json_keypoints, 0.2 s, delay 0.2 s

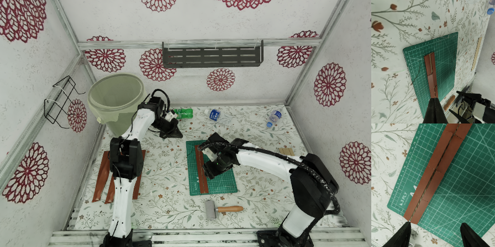R 273 -66 81, 15 22 -96, 45 -88 -13, 66. L 456 68 118, -7 -69 -72, -10 -71 70, 0. Camera -104 68 878, 64 -3 -77, -7 -100 -2
{"right": {"points": [255.9, -92.5, 196.5, 254.0, -28.2, 86.5, 292.8, -103.6, 75.1]}, "left": {"points": [464.2, 151.4, 204.2, 454.6, 61.3, 124.9, 456.5, 75.6, 111.0]}}

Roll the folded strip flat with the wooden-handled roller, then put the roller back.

{"right": {"points": [214.0, -119.8, 196.2, 206.2, -37.6, 99.1, 267.9, -95.6, 83.2]}, "left": {"points": [477.4, 97.8, 169.5, 469.3, 7.5, 90.3, 470.8, 21.8, 76.3]}}
